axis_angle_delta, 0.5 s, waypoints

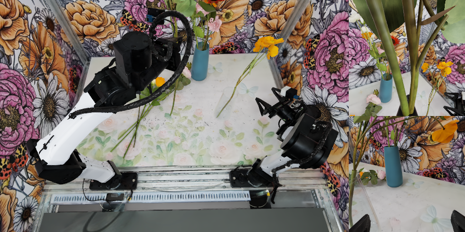R 318 -368 185, 85 53 0, 53 -85 -1, 95. L 284 13 516, 82 -56 -10, -54 -82 18, 1. Camera -160 22 888, 48 1 -88, -1 -100 -2

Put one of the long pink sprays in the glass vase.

right position: 0.0 0.0 0.0; gripper: 9.4
left position: -4.5 -5.2 10.1; rotation: -0.48 -0.47 -0.74 24.8; gripper: 0.0
